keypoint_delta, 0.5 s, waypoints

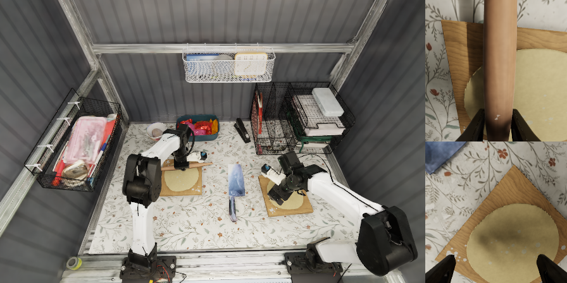R 276 798 385, -9 96 26, 68 -13 72, 88. L -149 831 526, -2 100 9, 12 9 -99, 27. Camera 882, -1 77 63, 100 1 0

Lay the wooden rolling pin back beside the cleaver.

R500500500500500500500500500 L554477470510499515482502482
